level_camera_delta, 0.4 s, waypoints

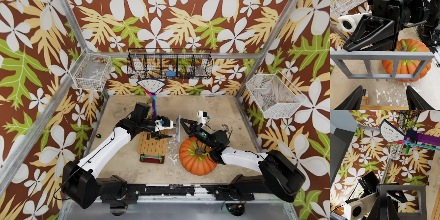R 87 575 390, -82 -28 51, -13 94 31, 9. L 26 614 361, 88 46 8, -6 29 -96, 64. Camera 881, 0 78 63, 100 0 0

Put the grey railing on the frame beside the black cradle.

R500500500500500500491 L501502501500500500501
